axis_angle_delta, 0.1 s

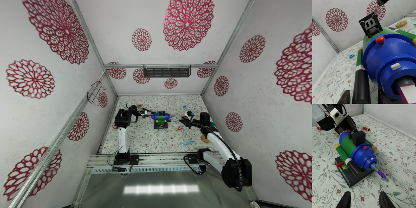R 268 -168 191, 53 77 -36, 82 -57 0, 35. L 398 103 103, 1 -100 0, -87 -1 -49, 35. Camera -137 65 878, 65 -1 -76, -2 -100 0

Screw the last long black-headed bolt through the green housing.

right position: 0.0 0.0 0.0; gripper: 3.5
left position: 0.2 -0.1 0.3; rotation: -0.02 -0.32 0.95 0.9
